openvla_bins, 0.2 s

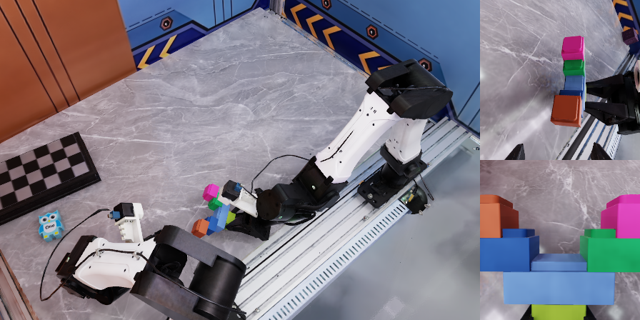R -16 141 932, -77 26 58, 20 -77 61, 31. L -138 165 835, 49 -27 83, 71 -43 -56, 50. Camera 892, 0 -58 -82

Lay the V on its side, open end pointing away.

125 123 122 115 163 139 55 107 128 117 129 110 108 136
